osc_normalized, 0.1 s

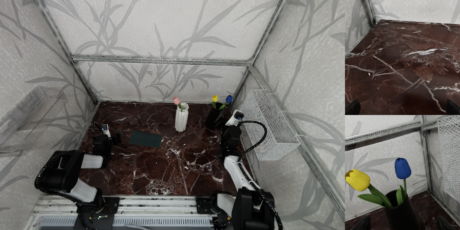R 395 -374 275, 96 -27 0, -26 -94 -23, 71. L 384 336 78, 90 25 -36, 25 -97 -5, 93. Camera -86 -54 865, 63 -2 -78, 0 -100 3

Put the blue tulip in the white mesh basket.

[0.079, -0.020, 0.015, 0.000, 0.000, 0.000, -0.50, 0.000, 0.000, 0.000, 0.000, 0.000, 0.000, -1.00]
